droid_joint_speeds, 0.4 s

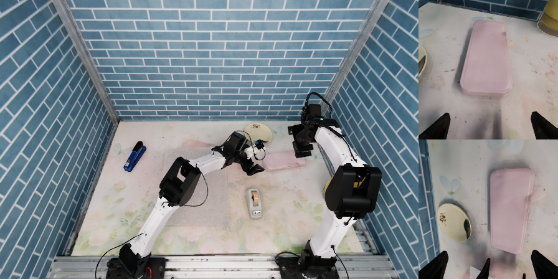R joints -4 107 95 -53 0 77, 452 -330 153, 42 -1 -91, -90 -16 -41, 93. L joints -41 145 113 -7 32 17, 428 -183 51, 14 -83 -53, -97 -23 9, 93. Camera -131 50 887, 64 0 -77, 0 -100 0

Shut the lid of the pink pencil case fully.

[0.00, 0.00, 0.00, 0.00, 0.00, 0.00, 0.00, 0.00, -0.04, 0.02, -0.01, 0.00, -0.01, 0.00]
